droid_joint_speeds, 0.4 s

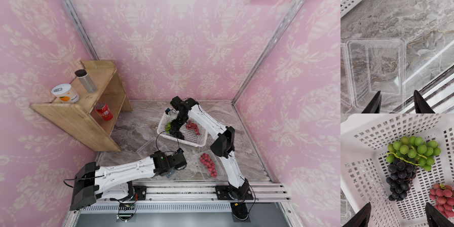R joints 39 134 137 -82 -5 -13, 373 14 143, 9 19 -98, 80 -60 -4, 78. L joints -70 79 56 -57 -14 -21, 126 79 105, 30 -8 -95, -71 -68 -17, 47. Camera -53 66 798, 63 0 -77, 0 -100 0

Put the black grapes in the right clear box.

[-0.01, -0.02, -0.04, 0.03, -0.01, 0.00, 0.16, -0.01, 0.00, 0.00, 0.00, -0.02, -0.01, 0.51]
